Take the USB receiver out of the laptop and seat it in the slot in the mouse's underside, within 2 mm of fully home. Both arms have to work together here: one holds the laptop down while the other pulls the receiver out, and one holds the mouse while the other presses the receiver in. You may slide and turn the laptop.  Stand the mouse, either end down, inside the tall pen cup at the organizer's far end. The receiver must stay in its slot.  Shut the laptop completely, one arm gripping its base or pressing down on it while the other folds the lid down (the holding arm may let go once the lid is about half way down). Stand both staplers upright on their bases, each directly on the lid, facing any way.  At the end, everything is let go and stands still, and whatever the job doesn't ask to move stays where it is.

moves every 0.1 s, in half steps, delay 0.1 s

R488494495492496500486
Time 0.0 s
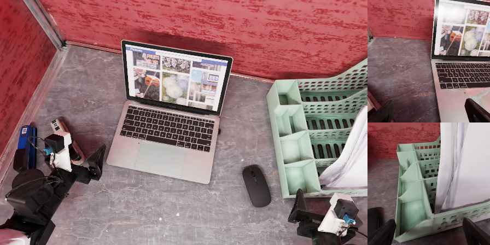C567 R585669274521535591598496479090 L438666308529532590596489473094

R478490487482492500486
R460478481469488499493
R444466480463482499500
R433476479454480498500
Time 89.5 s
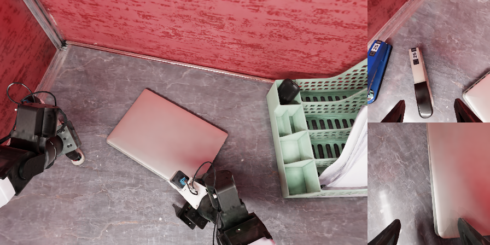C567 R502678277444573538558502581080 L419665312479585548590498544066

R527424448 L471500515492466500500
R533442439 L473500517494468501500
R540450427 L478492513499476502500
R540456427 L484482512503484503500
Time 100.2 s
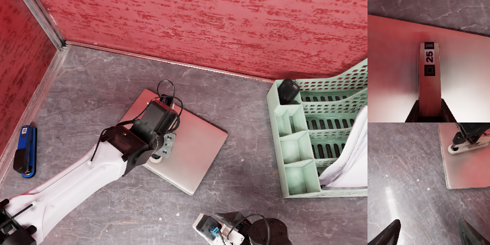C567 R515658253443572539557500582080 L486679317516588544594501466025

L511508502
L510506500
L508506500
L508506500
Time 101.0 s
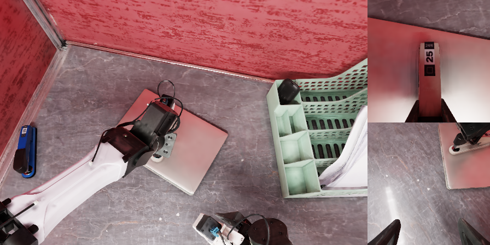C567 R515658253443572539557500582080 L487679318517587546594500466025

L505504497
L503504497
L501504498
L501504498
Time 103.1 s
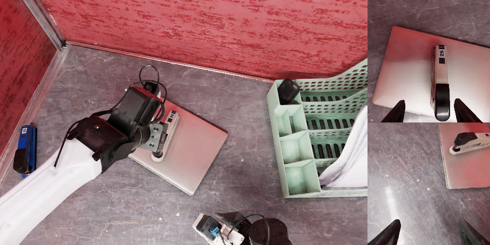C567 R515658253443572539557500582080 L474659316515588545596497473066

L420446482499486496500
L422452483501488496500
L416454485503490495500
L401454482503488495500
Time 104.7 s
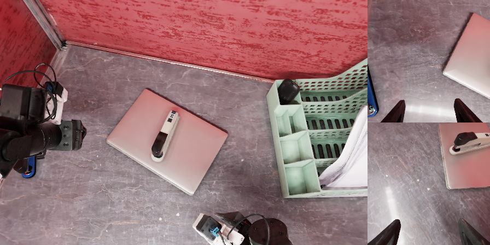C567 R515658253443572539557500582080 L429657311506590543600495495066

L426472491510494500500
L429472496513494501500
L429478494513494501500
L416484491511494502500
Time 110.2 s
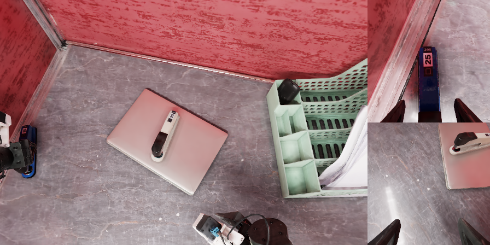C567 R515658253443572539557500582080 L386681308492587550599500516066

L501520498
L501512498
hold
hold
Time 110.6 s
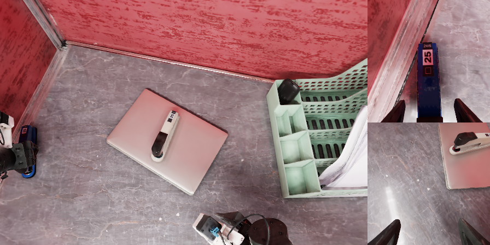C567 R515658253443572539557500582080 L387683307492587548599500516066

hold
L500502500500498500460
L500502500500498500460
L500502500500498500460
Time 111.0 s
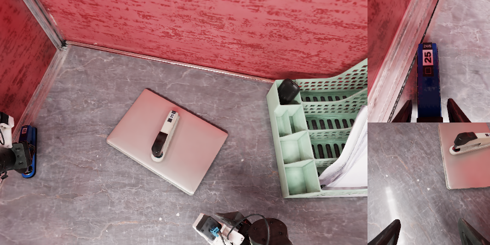C567 R515658253443572539557500582080 L386683307492587548599500516026

L500502500500498500474
L500500498500500500476
L500500498500498500476
L500484500500500500476
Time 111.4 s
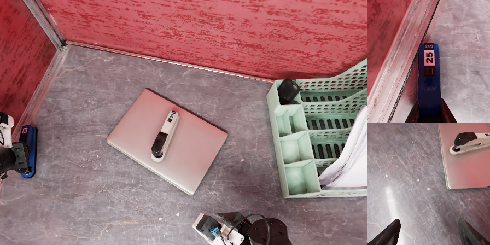C567 R515658253443572539557500582080 L386683307492587548599500516025

L502468500
L530444507502506501490
L559418515503512503490
L579406522505516503490
L584398534511518504490
L571396541518514506490
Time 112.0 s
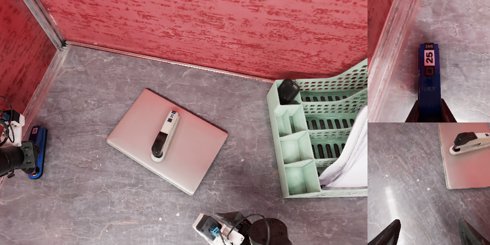C567 R515658253443572539557500582080 L400678308497590544600500507025

L569404539518512506490
L571408539518512506490
L571410541517512504490
L574412544517512504490
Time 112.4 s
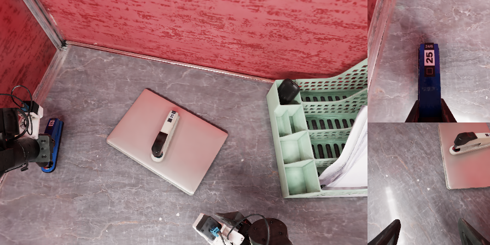C567 R515658253443572539557500582080 L411673311499589545600501499025

L577416546517512504490
L576424544517512502490
L579438541513514501490
L579452541511512502490
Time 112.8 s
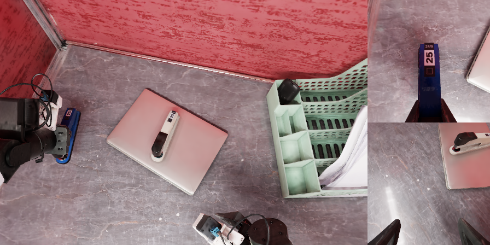C567 R515658253443572539557500582080 L424667315503588548600502490025

L579456541509512502490
L581458540511512502490
L582458542510514500490
L582458544510512500490
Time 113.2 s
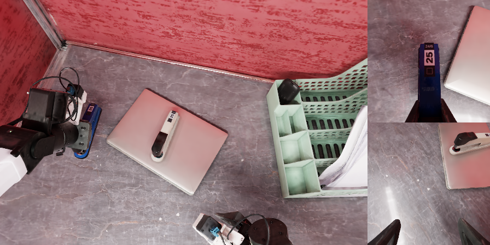C567 R515658253443572539557500582080 L440667319507589546598503481025

L584464544510514498490
L586468543510514498490
L583472540510514498490
L585478539509514496490
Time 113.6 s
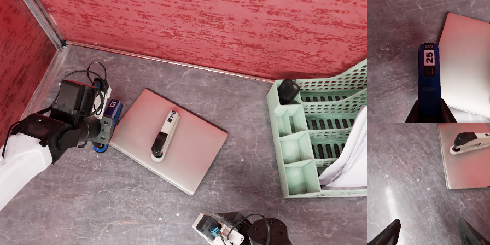C567 R515658253443572539557500582080 L451668322510589544596502473025

L586482541509514494490
L583482540509514494490
L560474535509510494490
L546482528509508494490
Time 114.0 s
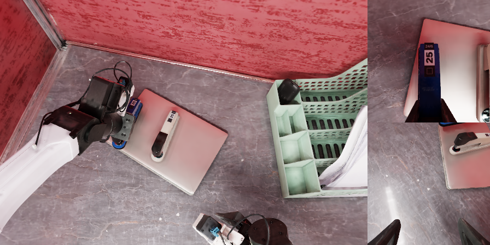C567 R515658253443572539557500582080 L463673326513590542594502467025

L533490525509506494490
L531496526511506493490
L529488528513506493490
L527484527515504492490
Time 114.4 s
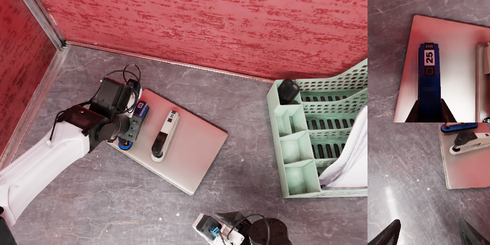C567 R515658253443572539557500582080 L465677326514591540594501465025

L524482525515504492490
L520488522513504493490
L517494519511504495490
L516496517509504496490
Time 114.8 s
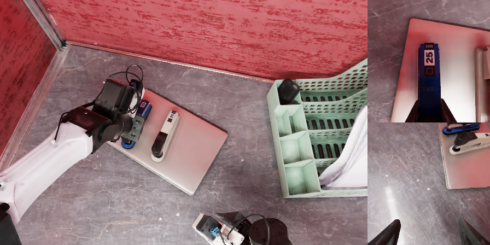C567 R515658253443572539557500582080 L466678328515589543594501465025

L513498513509504496490
L513502511507504496490
L510506508505504497490
L509504504
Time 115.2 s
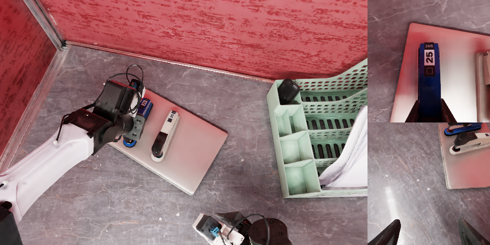C567 R515658253443572539557500582080 L467679329516588545594501465025

L509502504
L509502502
L509502502
L509502502
L509502502
L509502502
L509502502
L507502503
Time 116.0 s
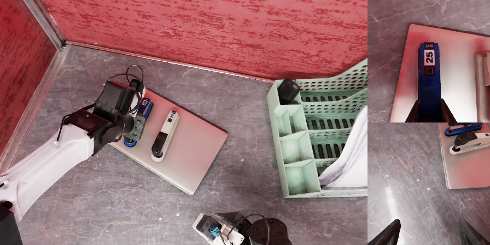C567 R515658253443572539557500582080 L467679329517588545594500465025

L507502503
L504502501
hold
hold
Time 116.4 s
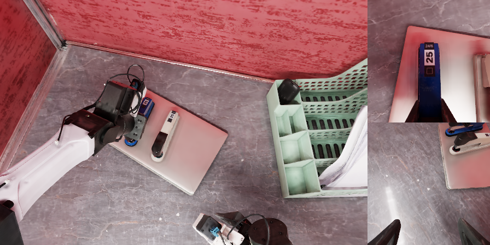C567 R515658253443572539557500582080 L468679329518587546593500464025

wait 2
L500500498500498500540
L500498498500498500540
L500478498499498502534
L493454497
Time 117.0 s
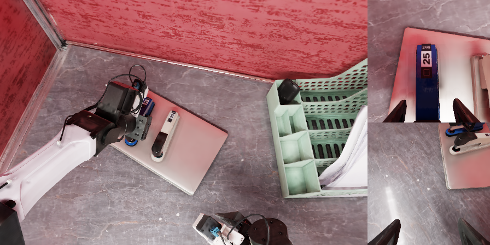C567 R515658253443572539557500582080 L469679329518587545593500463065

L484418492
L477388489
L458388469
L441388450
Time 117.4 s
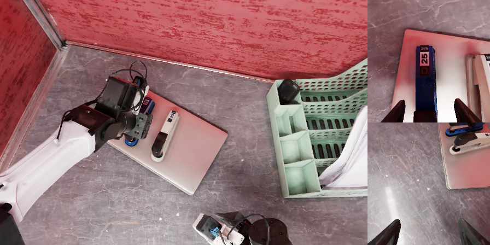C567 R515658253443572539557500582080 L469674328517589543593500463066

L432392440
L421412434
L418432433
L423446434
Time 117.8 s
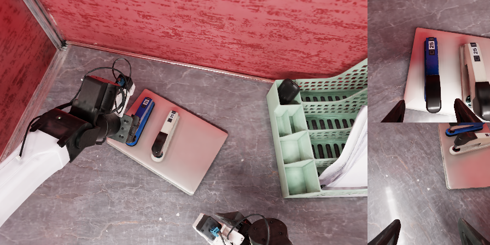C567 R515658253443572539557500582080 L460662320518587545593500463066

L443454448
L451454456
L456456461
L453460458
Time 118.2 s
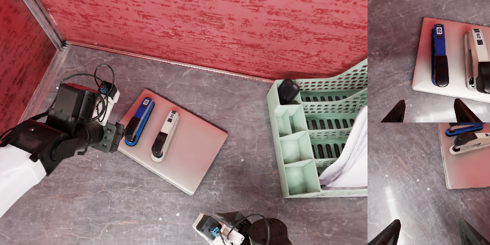C567 R515658253443572539557500582080 L453658313518588544593500463066

L456458463
L462460468
L466464471
L468468470
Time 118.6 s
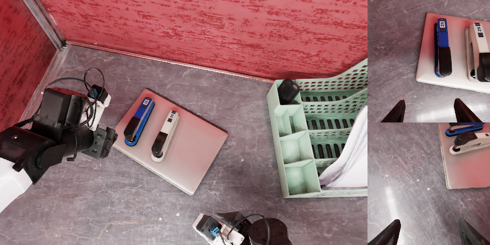C567 R515658253443572539557500582080 L450656310518588545593500463066

L469468472
L469466472
L469466474
L474470477
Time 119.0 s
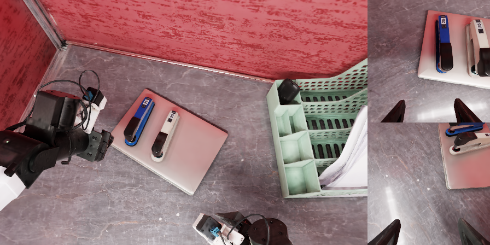C567 R515658253443572539557500582080 L448655309518588544593500463066

L477472481
L479476482
L480476484
L480474484
L480474484
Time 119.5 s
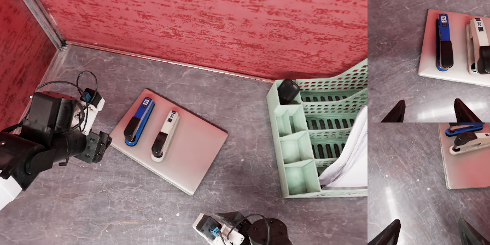C567 R515658253443572539557500582080 L448655308518588544593500463066

L485476487
L490486492
L495498495
L498506499
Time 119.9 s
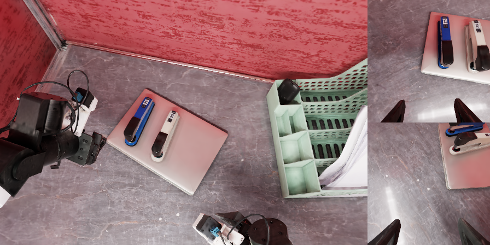C567 R515658253443572539557500582080 L446651306518587546593500464066

L498504500
hold
hold
hold
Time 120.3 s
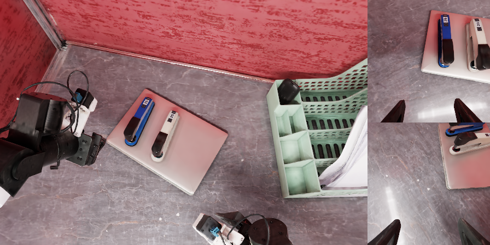C567 R515658253443572540557500582080 L446651306517587545593500464066

hold
hold
hold
hold
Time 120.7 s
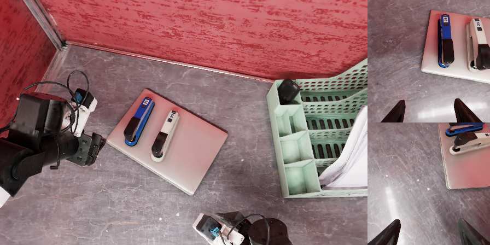C567 R515658253443572539557500582080 L445651306517587545593500464066

hold
hold
hold
hold
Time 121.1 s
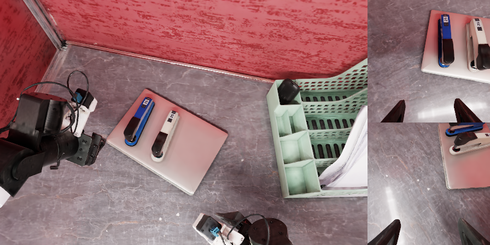C567 R515658253443572539557500582080 L445651306517587545593500464066

hold
hold
hold
hold
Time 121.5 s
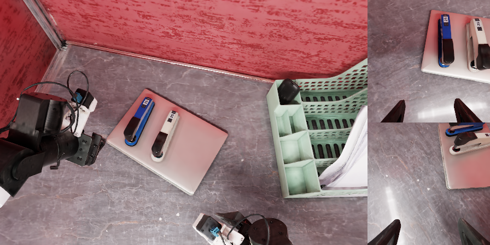C567 R515658253443572540557500582080 L445651306517587545593500464066

done
